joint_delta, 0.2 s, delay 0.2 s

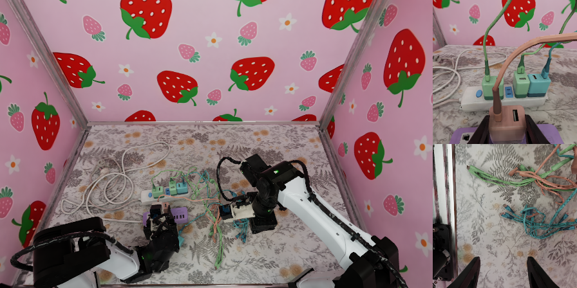R joints 32 78 70 -79 -9 -66, 180 -165 164, -3 16 -99, 99 13 -1, 55. L joints -65 97 16 55 -68 -25, 256 126 86, 98 9 -17, 10 -100 0, 39. Camera -126 -54 887, 65 0 -76, -1 -100 0

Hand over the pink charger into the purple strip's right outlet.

R500500500500500500501 L503511500504505500461
